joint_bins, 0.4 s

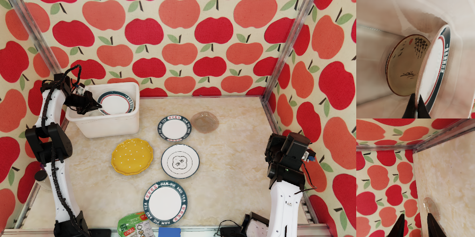R joints -28 48 39 -19 -12 84, 288 -413 220, 86 -22 -46, -45 11 -89, 32. L joints 14 140 140 -71 39 -13, 543 331 149, 39 -55 -74, 20 -73 65, 4. Camera -140 -54 858, 64 0 -76, -1 -100 -1

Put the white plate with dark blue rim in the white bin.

128 128 128 128 128 128 89 128 130 121 134 126 128 0
